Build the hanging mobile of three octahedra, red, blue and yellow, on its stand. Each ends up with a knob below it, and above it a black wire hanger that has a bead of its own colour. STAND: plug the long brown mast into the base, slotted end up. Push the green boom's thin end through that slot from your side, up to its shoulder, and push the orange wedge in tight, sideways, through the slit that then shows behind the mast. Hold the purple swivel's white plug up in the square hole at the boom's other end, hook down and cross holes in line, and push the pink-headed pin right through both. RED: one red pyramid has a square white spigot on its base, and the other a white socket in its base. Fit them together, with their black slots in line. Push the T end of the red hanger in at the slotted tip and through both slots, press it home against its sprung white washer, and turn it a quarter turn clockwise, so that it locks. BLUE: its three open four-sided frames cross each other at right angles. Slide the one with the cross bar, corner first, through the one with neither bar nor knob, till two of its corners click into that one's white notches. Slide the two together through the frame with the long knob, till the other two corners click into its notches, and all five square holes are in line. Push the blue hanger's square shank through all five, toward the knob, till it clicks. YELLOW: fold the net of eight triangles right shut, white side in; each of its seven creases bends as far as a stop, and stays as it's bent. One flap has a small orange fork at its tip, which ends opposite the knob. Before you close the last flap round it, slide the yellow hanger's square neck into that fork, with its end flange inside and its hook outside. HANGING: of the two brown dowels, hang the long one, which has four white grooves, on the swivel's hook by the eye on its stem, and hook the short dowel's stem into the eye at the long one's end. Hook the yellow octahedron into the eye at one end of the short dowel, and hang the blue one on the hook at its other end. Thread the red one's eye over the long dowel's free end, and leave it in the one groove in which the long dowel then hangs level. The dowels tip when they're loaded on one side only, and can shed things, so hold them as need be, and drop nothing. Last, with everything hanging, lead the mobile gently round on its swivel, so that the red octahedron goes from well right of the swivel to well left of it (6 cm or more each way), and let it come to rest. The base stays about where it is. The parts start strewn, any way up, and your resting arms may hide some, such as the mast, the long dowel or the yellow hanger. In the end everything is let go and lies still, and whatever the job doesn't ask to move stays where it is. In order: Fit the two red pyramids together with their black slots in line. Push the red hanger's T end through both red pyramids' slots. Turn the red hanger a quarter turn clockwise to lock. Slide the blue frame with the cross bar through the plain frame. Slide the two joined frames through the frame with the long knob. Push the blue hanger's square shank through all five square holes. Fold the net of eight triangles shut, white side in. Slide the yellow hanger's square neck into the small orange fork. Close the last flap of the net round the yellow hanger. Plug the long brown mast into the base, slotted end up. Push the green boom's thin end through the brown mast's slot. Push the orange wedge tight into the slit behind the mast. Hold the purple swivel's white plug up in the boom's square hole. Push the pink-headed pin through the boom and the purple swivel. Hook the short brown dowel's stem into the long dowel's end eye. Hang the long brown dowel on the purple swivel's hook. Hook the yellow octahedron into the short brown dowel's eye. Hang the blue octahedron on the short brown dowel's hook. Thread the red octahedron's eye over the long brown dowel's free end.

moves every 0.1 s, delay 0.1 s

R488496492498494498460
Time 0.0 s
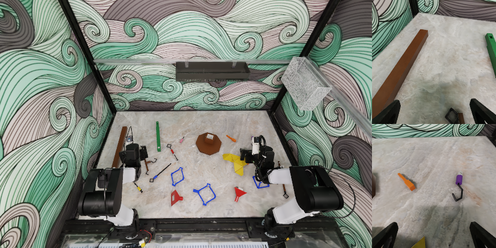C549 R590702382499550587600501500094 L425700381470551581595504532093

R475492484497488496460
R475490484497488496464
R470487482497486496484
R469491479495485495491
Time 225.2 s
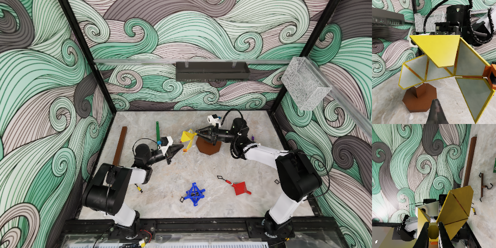C549 R511652373401499514500600507012 L497664364593494537537507408000

R504502508 L506487507502504499500
R504504510498503500490 L507490509501503500500
R503505509498503500490 L507494509
R501505507 L507497508
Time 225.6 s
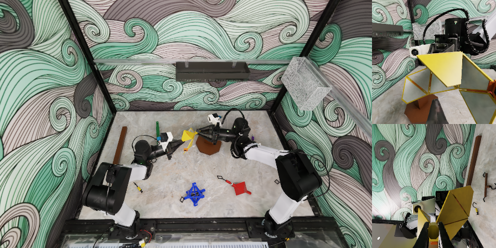C549 R511650373401498513499600507012 L498658366593490534535510407000

R500502505 L507498507498502501500
R500500503 L508497507498502501500
R500499503 L508495507
R500499502 L507496506
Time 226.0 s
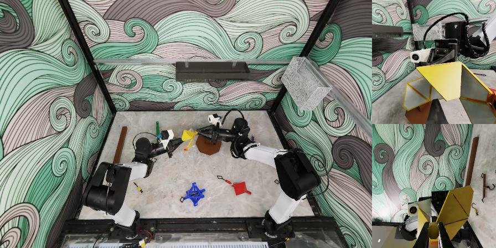C549 R511652374401498514499600506012 L499656367594490533534510407000

L505498505
L503499504
L503498504
L503498504
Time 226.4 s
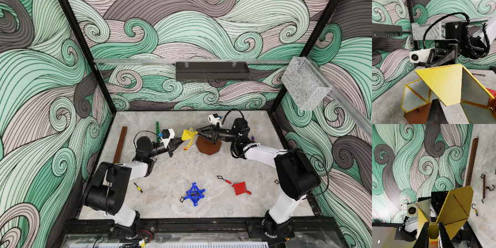C549 R512652375401498515499600506012 L500656367594491533534509406000

L503497504
L502498503
L502500502
L501502501
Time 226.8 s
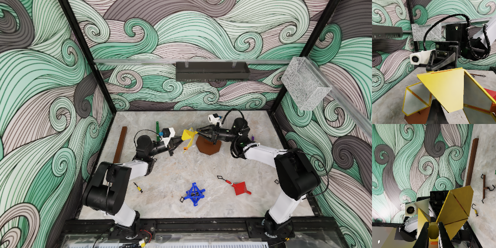C549 R511651375401498515499600506012 L500655368594491532533509406000

L501502501
L500502501
L500502501
hold
hold
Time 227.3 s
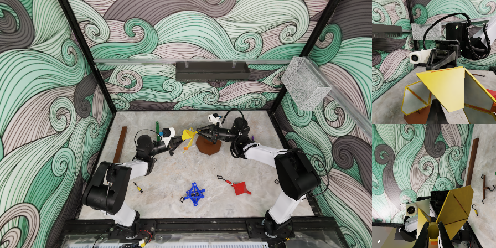C549 R511651375401498515499600506012 L500655368594491532533509406000

hold
L501498501
L501497501
L494507498
R500500500501499499490 L486520494498500500500
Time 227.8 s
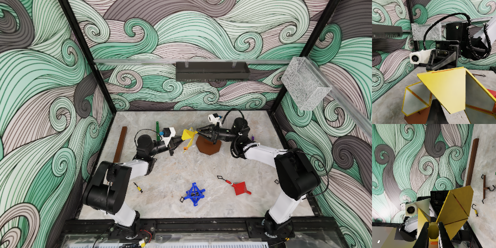C549 R511651375401498515499600506012 L501655369594491532533509406000

R499502498507497497490 L474524489493498501500
R498504497512495494490 L464523483489498501500
R497507494517492491490 L465510482486497501500
R496509492520490489490 L471500481484498500500
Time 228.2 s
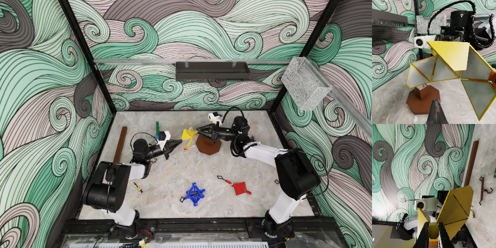C549 R511651375401500513501599513012 L493662368592495538538503408000

R495511490521489488490 L479497483480498500500
R494514488522488488490 L482503485476498501500
R495516487522488487490 L484508488472497501500
R495517486521487487490 L485507490471496501500
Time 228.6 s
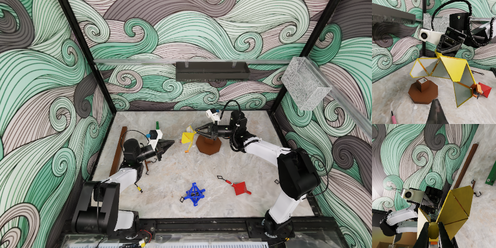C549 R510651375400508506509593536012 L485658365590500543543492410000

R495518486521487487490 L488502491472496501500
R495519486520487487490 L489500491472496501500
R495521484520486487490 L492500491472495501500
R495521482519486486490 L493501491472494501500
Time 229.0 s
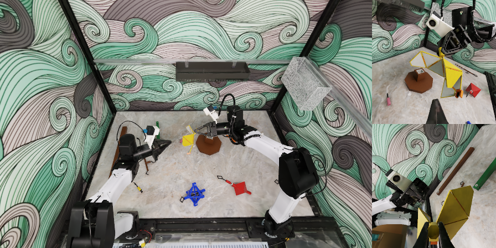C549 R509652375402519501516580558012 L482656363588512546547473416000

R494520481520486486490 L495501491472494501500
R495520481519486486490 L496500491472494501500
R496520481519487486490 L497500492473493501500
R496520482519487486490 L499500492473493501500
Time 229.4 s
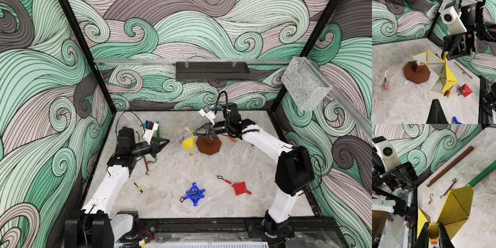C549 R508655373405531496517562577013 L480654363585524548553456427000

R496519482519487486490 L501500492473494500500
R496518483519487486490 L502499494474494500500
R497517483519488486490 L503501496473493500500
R497517483519488486490 L504503497473493501500
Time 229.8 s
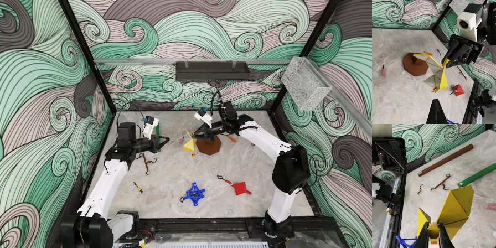C549 R507657371410544495515540590013 L481651363581535546558443442000

R497516484519488486490 L505503498473493501500
R497514485520488487490 L505503498474493501500
R497514486520488487490 L506504499474492501500
R498515487519488487490 L506505499474492501500
